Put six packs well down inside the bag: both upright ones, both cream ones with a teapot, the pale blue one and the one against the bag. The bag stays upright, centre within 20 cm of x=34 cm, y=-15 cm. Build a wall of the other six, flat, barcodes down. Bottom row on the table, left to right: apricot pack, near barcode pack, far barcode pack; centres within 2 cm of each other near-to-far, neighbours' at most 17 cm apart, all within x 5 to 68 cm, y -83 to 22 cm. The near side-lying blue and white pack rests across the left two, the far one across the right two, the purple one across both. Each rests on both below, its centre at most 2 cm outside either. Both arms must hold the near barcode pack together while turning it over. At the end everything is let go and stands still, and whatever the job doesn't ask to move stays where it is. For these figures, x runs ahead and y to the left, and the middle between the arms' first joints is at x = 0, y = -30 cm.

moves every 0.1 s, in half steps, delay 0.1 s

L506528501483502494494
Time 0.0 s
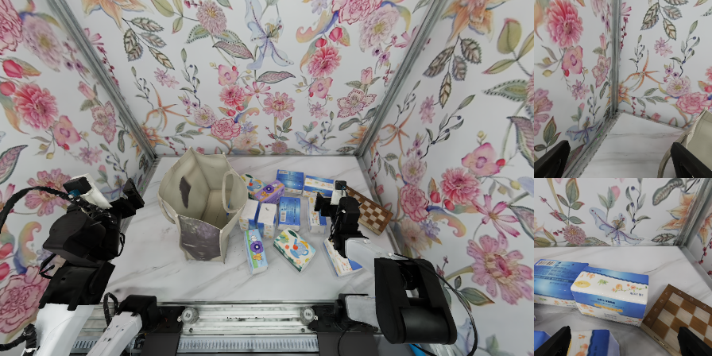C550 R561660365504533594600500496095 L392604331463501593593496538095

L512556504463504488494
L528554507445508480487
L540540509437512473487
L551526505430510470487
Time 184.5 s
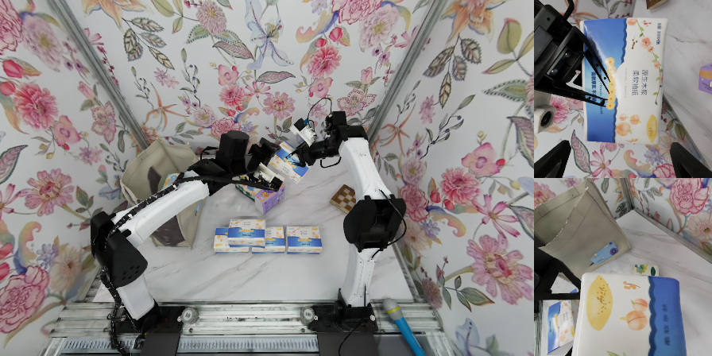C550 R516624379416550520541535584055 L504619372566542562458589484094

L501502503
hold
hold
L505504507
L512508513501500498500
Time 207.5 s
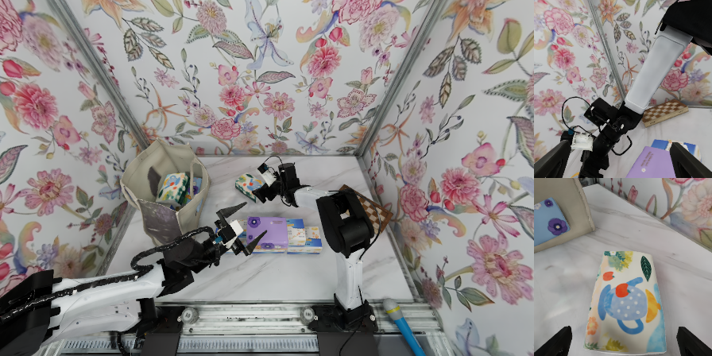C550 R489674385431552550559502580094 L489618320579484559561523424094

L463434562414516462500
L453436564413512463500
L448436564412510465500
L439436559411508463500
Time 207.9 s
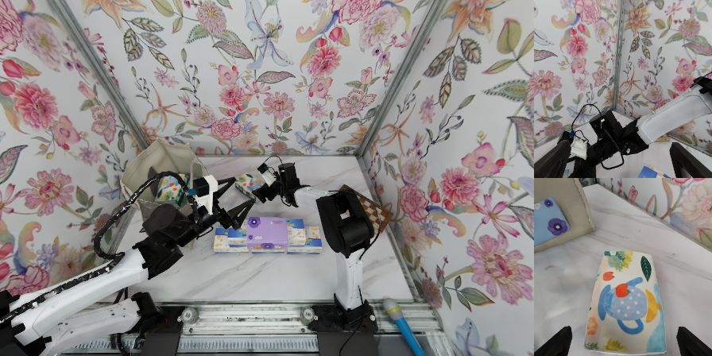C550 R489674385431552550559502580094 L480600333576486563560482422094

L435434555412506461500
L430438546411506458500
L430442541411506454500
L431448539410504451500
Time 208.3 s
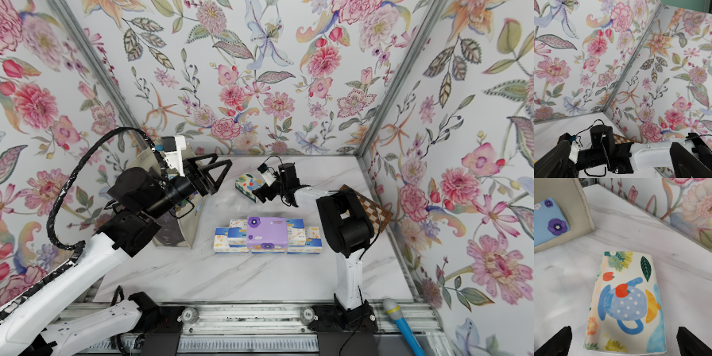C550 R489674385431552550559502580094 L466581342572488569553445435094

L430456541410502448500
L427452539420500449500
L422444535431496450500
L440460526447496463500
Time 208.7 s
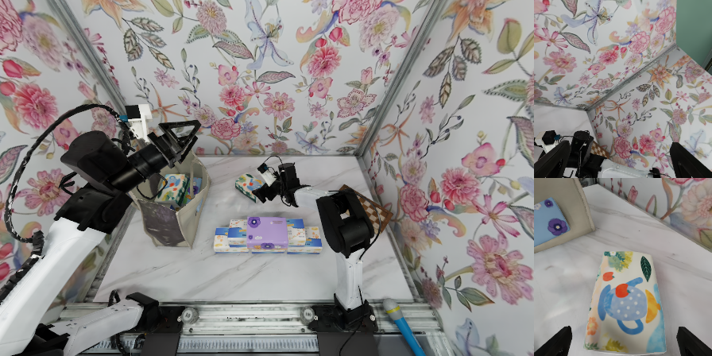C550 R489674385431552550559502580094 L452567349566491575536416459094

L458476517460498473500
L484506510470504485500
L496522507477504493500
L499526506482504496500
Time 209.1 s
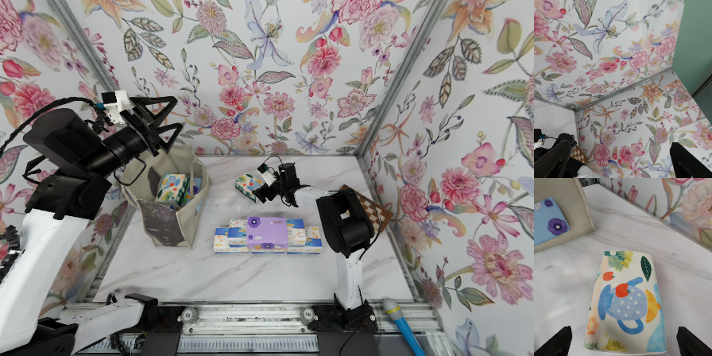C550 R489674385431552550559502580094 L447561351563493577526408470094

L500520504486504497500
L500518504489504499500
L499518506489502499500
L499514506491502500500
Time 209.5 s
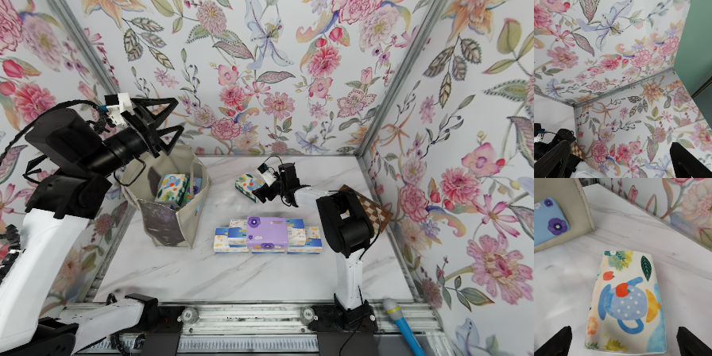C550 R489674385431552550559502580094 L447563351564494577525407472094

L500510504493500501500
hold
L499494497
L497490496
